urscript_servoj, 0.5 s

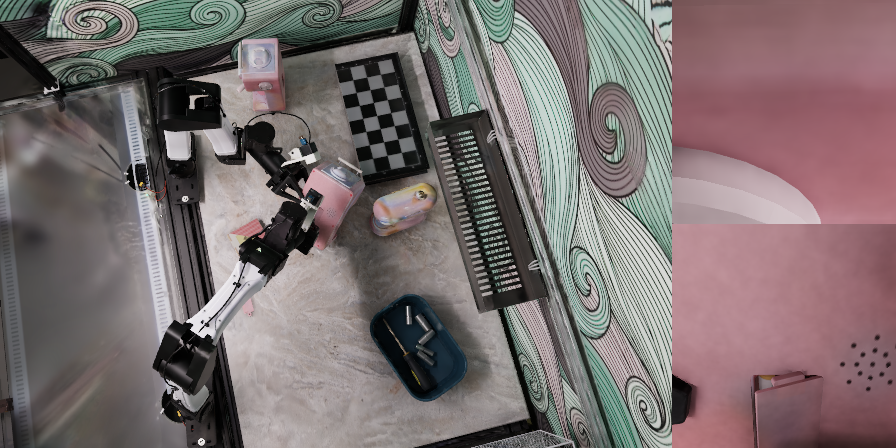R joints 51 109 83 -24 1 2, 320 89 140, 42 48 -77, 75 -66 0, 9. L joints -3 103 15 76 49 -41, 318 157 111, 59 -80 -14, -44 -46 77, 47. Camera 343 -236 1417, 3 23 -97, 99 -13 0
servoj([0.8892, 1.9107, 1.4432, -0.4212, 0.0240, 0.0361]) # right
rq_move(231) # right
servoj([-0.0518, 1.7987, 0.2581, 1.3205, 0.8595, -0.7232]) # left
rq_move(127) # left

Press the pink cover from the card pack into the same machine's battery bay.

servoj([0.8867, 2.0071, 1.4768, -0.3603, 0.0268, 0.0393]) # right
servoj([-0.0518, 1.7937, 0.2597, 1.2965, 0.8713, -0.7223]) # left
rq_move(251) # left
